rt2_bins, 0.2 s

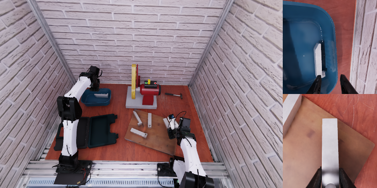R 234 -307 75, 54 16 -82, 32 -95 2, 27. L 556 291 133, 43 20 -88, 90 1 44, 32. Camera -132 -80 887, 65 -1 -76, 2 -100 3

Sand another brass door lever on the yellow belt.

0 134 145 145 113 108 143 255 114 119 144 122 110 118 51
